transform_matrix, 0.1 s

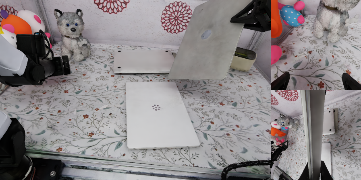R 326 -226 299, 64 53 -55, 16 -79 -59, 15. L 375 370 81, 87 23 -45, 27 -96 4, 93. Camera -149 22 431, 76 3 -65, 7 -100 4
right matrix: 0.750 0.158 0.642 0.326 -0.290 -0.794 0.534 -0.226 0.594 -0.587 -0.550 0.299; gripper: 0.015
left matrix: 0.420 0.273 0.865 0.375 0.155 -0.961 0.229 0.370 0.894 0.038 -0.446 0.081; gripper: 0.093

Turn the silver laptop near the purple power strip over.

right matrix: 0.562 0.498 0.660 0.331 0.186 -0.854 0.486 -0.239 0.806 -0.151 -0.573 0.293; gripper: 0.000
left matrix: 0.420 0.274 0.865 0.375 0.155 -0.961 0.229 0.370 0.894 0.038 -0.446 0.081
